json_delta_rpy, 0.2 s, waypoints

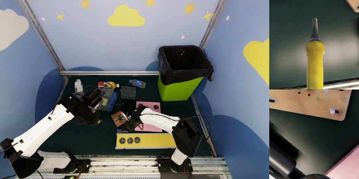R 227 -46 83, 18 16 -97, 67 -74 0, 39. L 190 169 213, 14 -3 -99, -18 -98 0, 14. Camera -121 -53 879, 64 -2 -77, -1 -100 1

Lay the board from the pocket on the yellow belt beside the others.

{"right": {"position": {"x": -24.3, "y": -20.7, "z": 2.4}, "rotation": {"roll": 0.6, "pitch": -0.6, "yaw": 6.1}, "grip": 0.30}, "left": {"position": {"x": -0.3, "y": 0.0, "z": 0.3}, "rotation": {"roll": 0.0, "pitch": 0.1, "yaw": 0.0}, "grip": 0.00}}
